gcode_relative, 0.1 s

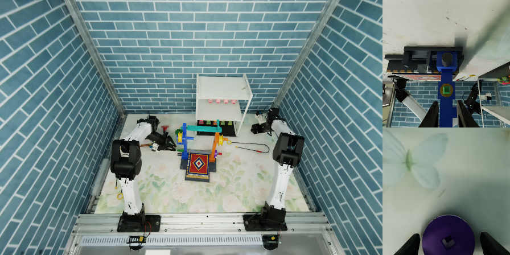R 569 -417 20, 49 10 -86, 21 -98 0, 73. L 367 150 105, -9 -72 -69, 100 -9 -4, 24. Camera -122 58 892, 63 -1 -78, -1 -100 0

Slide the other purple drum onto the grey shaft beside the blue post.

T1 G91 G1 X0.0 Y0.0 Z0.0 A0.0 B0.0 C0.0 S32.9
T2 G91 G1 X0.0 Y0.0 Z0.0 A0.0 B0.0 C0.0 S24.8
